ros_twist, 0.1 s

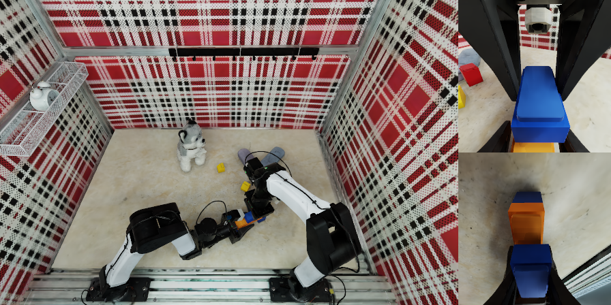R 232 -158 94, -8 16 -98, -90 -44 0, 31. L 226 -139 47, 44 -89 -14, -90 -45 0, 51. Camera -119 -73 887, 63 1 -78, 0 -100 -1

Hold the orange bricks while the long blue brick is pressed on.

right_twist: {linear: {x: -0.004, y: 0.012, z: -0.010}, angular: {x: 0.00, y: 0.00, z: 0.00}}
right_gripper: {position: 0.000}
left_twist: {linear: {x: 0.000, y: 0.000, z: -0.007}, angular: {x: 0.00, y: 0.00, z: 0.00}}
left_gripper: {position: 0.044}
